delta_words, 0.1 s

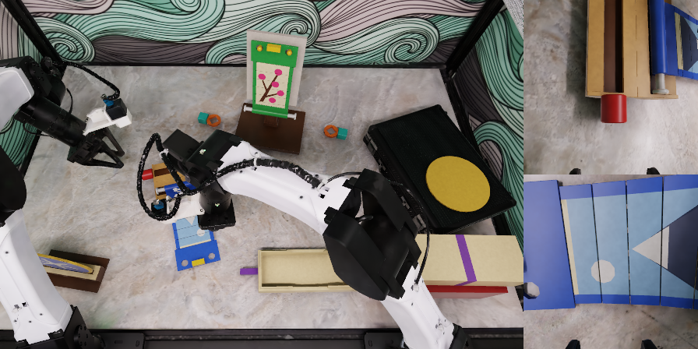R -96 654 239, -15 99 -7, -21 4 98, 35. L -310 623 370, 60 79 -11, 25 -32 -91, 39. Camera 708, 1 88 47, 100 -1 0

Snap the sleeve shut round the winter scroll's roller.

R right 4 up 20 away 34 tipnear 2 ccw 3 tipleft 10 open 6 L open 1
